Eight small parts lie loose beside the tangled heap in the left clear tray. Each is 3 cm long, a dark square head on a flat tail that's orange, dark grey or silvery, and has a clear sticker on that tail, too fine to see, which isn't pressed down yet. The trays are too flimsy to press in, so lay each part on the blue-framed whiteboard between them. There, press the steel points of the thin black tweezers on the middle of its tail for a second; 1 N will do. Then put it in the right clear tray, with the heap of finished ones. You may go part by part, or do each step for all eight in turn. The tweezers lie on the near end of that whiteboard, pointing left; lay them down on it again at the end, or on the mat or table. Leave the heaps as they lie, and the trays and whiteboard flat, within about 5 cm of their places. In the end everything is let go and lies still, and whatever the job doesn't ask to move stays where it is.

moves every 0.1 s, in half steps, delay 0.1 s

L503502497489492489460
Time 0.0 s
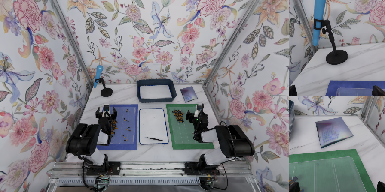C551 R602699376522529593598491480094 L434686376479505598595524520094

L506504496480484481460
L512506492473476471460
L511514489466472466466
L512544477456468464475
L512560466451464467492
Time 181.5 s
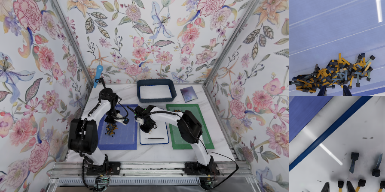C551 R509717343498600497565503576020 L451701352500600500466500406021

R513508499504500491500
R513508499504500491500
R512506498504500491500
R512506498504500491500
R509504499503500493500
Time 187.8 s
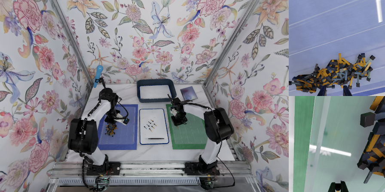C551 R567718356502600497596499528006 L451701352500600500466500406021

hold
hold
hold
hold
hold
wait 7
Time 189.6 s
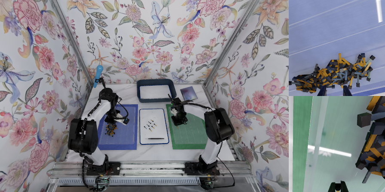C551 R567717356502600498596499527011 L451701352500600500466500406021

R500464500500500500510
R498452504
R484446508502490501500
R469446507502480501500
R442458504500472500500
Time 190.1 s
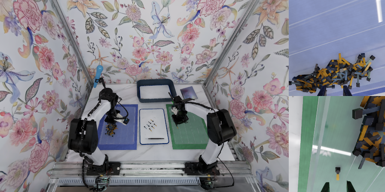C551 R566710357501600499596499528020 L451701352500600500466500406021

R420470499500468500500
R426482500498472499500
R426498500494474498500
R424510501493476495500
R421514502495476496500
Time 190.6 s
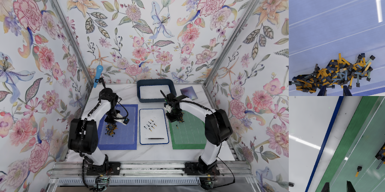C551 R552705358501600500590499543020 L451701352500600500466500406021

R411512500495474496500
R410510502497476497500
R415510506497478497500
R414518503497476497500
R418522500495474496500
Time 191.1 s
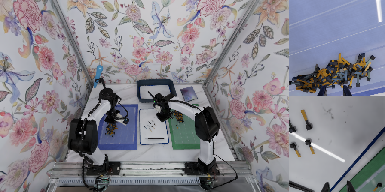C551 R535705359500600501582499557020 L451701352500600500466500406021

R429524499495476496500
R444534498495472496500
R458540498495470496500
R472538499495476496500
R479540498497482497500
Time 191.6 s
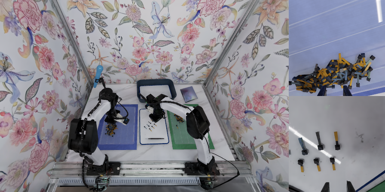C551 R525708359501600500574499567020 L451701352500600500466500406021

R483540499499488497500
R485536500499490497500
R488542497497492497500
R492546494497492497500
R492548492495494496500
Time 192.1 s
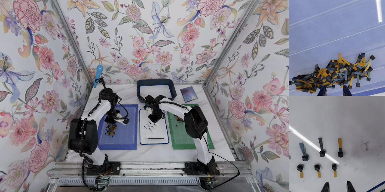C551 R524710360501600501572499569020 L451701352500600500466500406021

R492544494497494497500
R491542496497494497500
R492544494497494497500
R492542494497494497500
R492538494495494496500
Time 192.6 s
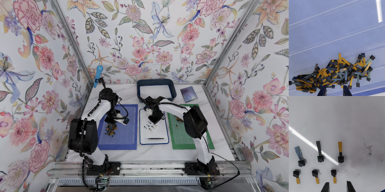C551 R524713360500600501572499569020 L451701352500600500466500406021

R492534494495494496500
R492530494495494496500
R492526494497494497500
R492526494497494497500
R492522494497494497500
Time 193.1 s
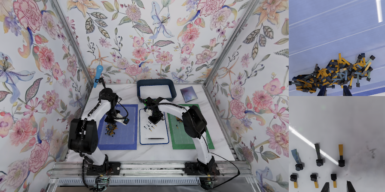C551 R524716359501600500571499570020 L451701352500600500466500406021

R494514498
R497504501
R498496504
R498496504
R498496504
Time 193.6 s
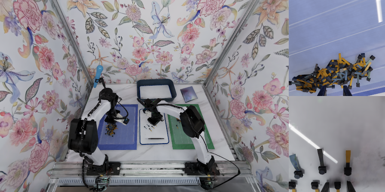C551 R524718358503600498570499571020 L451701352500600500466500406021

R498496504
R498496504
R498496504
hold
hold
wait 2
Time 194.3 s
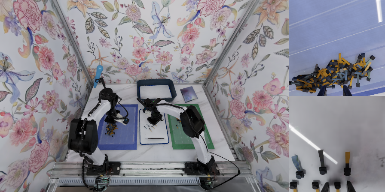C551 R523718359502600499570499571020 L451701352500600500466500406021

R501500498500500500486
R501500498500500500486
R501500498500500500493
hold
hold
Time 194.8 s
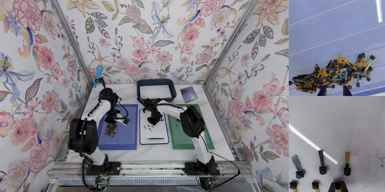C551 R523718359502600499570499571006 L451701352500600500466500406021

hold
R501502498500500500506
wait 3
R503490497
R503478497
R503464497
R501450498
R510440502502510501500
R522436505504518502500
R549440501504524502500
R572440500503530503500
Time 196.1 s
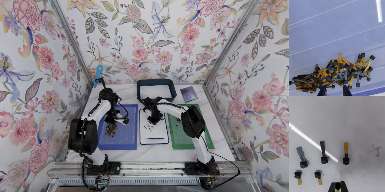C551 R524712358503600498572499569006 L451701352500600500466500406021

R565454499501524503500
R572468500501524503500
R574482494502520501500
R582488491502520501500
R585482499506522502500
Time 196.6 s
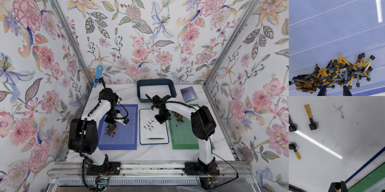C551 R540709356504600495581499558006 L451701352500600500466500406021

R584478507507522505500
R578480505507520505500
R581482503507520505500
R582484500506518502500
R579486498506516502500
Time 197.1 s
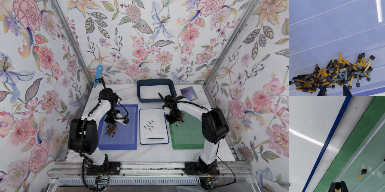C551 R558708355503600496589499545006 L451701352500600500466500406021

R578494500506518502500
R572500500506518502500
R558502500506514502500
R542510502506516502500
R530514506508516501500
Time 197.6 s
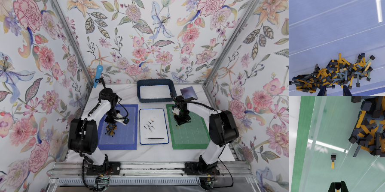C551 R571710353502600495594500534006 L451701352500600500466500406021

R522512505508516501500
R514512508508512501500
R507508509508508501500
R504508510508506501500
R505508509506506500500
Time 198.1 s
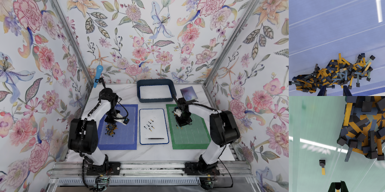C551 R573714353502600496596500530006 L451701352500600500466500406021

R506510507504506502500
R506512507504506502500
R507514505
R507512503
R506508502
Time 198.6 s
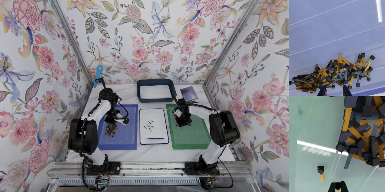C551 R573716354501600498596500529006 L451701352500600500466500406021

R506506502
R506504500
R507504499
R507504499
R507504499
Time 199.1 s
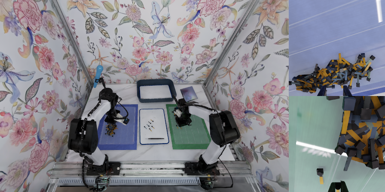C551 R573717354501600499596500528006 L451701352500600500466500406021

R504504500
hold
hold
hold
hold
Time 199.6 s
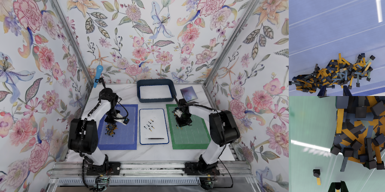C551 R574717354501600498596500527006 L451701352500600500466500406021

hold
R500488500500498500515
R500476500500498500515
R500462500500498500510
R498448504
R485440509504490500500
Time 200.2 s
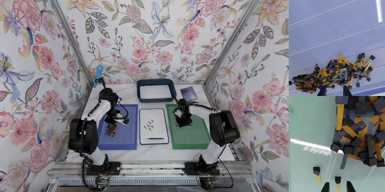C551 R574716353502600496596500527020 L451701352500600500466500406021

R472436510504480500500
R447440513506474502500
R425446514504468502500
R435460510504474502500
R433478509500478500500
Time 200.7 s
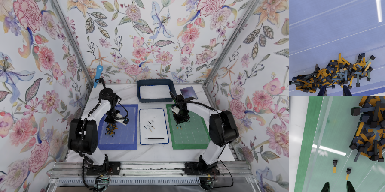C551 R565707357501600500592499538020 L451701352500600500466500406021

R430490508498480499500
R416492515498478499500
R404490516500476500500
R404488516502478501500
R410488514502480501500
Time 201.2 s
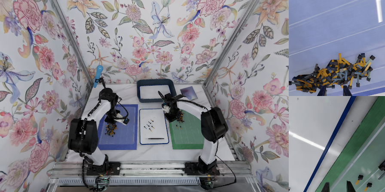C551 R549708360501600499586499551020 L451701352500600500466500406021

R410488512500482500500
R410488512500482500500
R410488512500482500500
R411496511498478499500
R419502507499478497500
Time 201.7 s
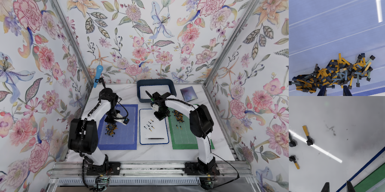C551 R531707364501600500579499561020 L451701352500600500466500406021

R438504502499480497500
R456510497499476497500
R467514497498472499500
R474508500500476500500
R481514499500482500500
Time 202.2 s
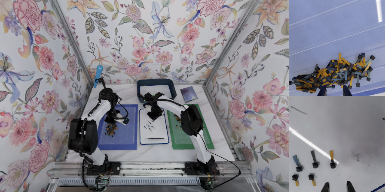C551 R523712365502600499572499570020 L451701352500600500466500406021

R484514498502488501500
R486510498502490501500
R488514497502492501500
R490520494500492500500
R492524494498494499500
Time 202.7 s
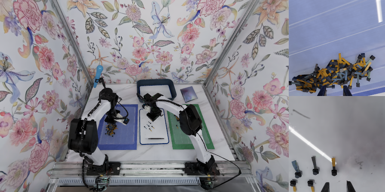C551 R522714365502600499570499572020 L451701352500600500466500406021

R490518494498494499500
R489518495500494500500
R492518494500494500500
R492516494500494500500
R492510494500494500500
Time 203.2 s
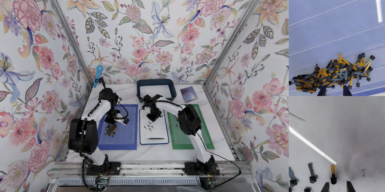C551 R522717365502600499570499572020 L451701352500600500466500406021

R492506494500494500500
R492504494500494500500
R492504492500494500500
R492504492500494500500
R494504493500494500500
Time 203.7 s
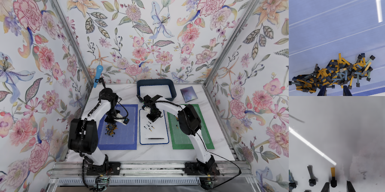C551 R522717365502600499569499572020 L451701352500600500466500406021

R495502496
hold
hold
hold
hold
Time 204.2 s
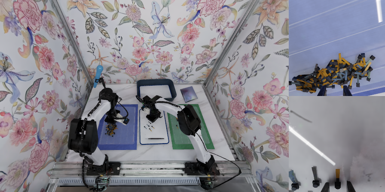C551 R521718365502600499568499574020 L451701352500600500466500406021

R500500500500500500486
R500500500500500500486
R500500500500500500494
hold
hold
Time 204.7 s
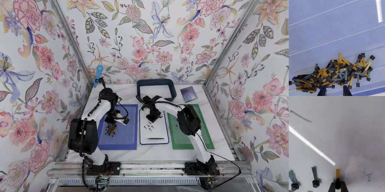C551 R521718365502600499568499574006 L451701352500600500466500406021

hold
R500500500500500500506
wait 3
R500488500
R500476500
R500462500
R498448504
R508442501502510501500
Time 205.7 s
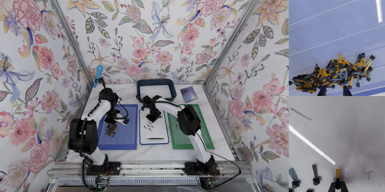C551 R521716364503600499568499574006 L451701352500600500466500406021

R520442498502518501500
R548446483502526501500
R566440471503532503500
R559442479505528504500
R559448488508526508500
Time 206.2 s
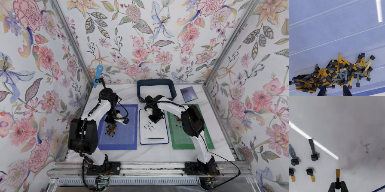C551 R530711358506600495575499567006 L451701352500600500466500406021

R560462486510524506500
R574474472507524505500
R576472473508526506500
R573468481511526509500
R570470482512526507500
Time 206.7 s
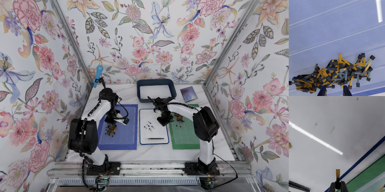C551 R544710351505600494582499557006 L451701352500600500466500406021

R571472480510526506500
R572476478510526506500
R573478476508524506500
R573486476508526506500
R564492481509526504500
